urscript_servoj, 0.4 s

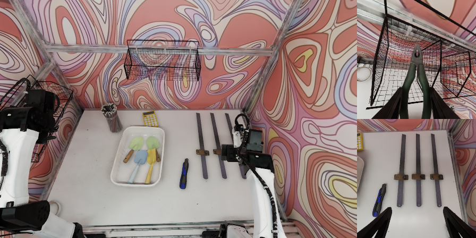R joints -11 67 66 -51 -6 -8, 309 -344 235, 61 -1 -79, -1 -100 0, 89. L joints 4 93 116 -87 -43 -88, 315 441 369, 28 70 -66, 91 4 42, 49. Camera -77 -74 910, 64 -4 -76, -3 -100 3
servoj([-0.1856, 1.1686, 1.1456, -0.8916, -0.1061, -0.1416]) # right
rq_move(9) # right
servoj([0.0743, 1.6196, 2.0249, -1.5140, -0.7520, -1.5307]) # left
rq_move(119) # left

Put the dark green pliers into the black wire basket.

rq_move(7) # right
servoj([0.0745, 1.6254, 2.0114, -1.5446, -0.7575, -1.5447]) # left
rq_move(227) # left
